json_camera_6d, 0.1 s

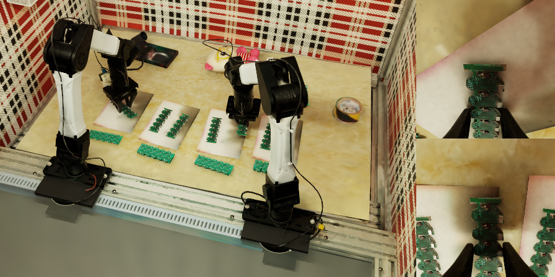R 116 -59 1452, 8 50 86, 98 13 -16, 33. L -290 -111 1533, -1 70 71, 74 -47 47, 33. Camera 1068, 0 -68 -73
{"right": {"position": [0.116, -0.059, 1.452], "rotation": [0.190, -0.856, 0.480, 0.979, 0.127, -0.161], "gripper": 0.033}, "left": {"position": [-0.290, -0.111, 1.533], "rotation": [-0.671, -0.533, 0.515, 0.742, -0.474, 0.475], "gripper": 0.033}}

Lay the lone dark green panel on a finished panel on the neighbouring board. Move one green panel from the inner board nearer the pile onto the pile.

{"right": {"position": [0.138, -0.092, 1.461], "rotation": [0.126, -0.867, 0.483, 0.991, 0.089, -0.099], "gripper": 0.023}, "left": {"position": [-0.284, -0.129, 1.516], "rotation": [-0.548, -0.613, 0.569, 0.837, -0.400, 0.375], "gripper": 0.022}}
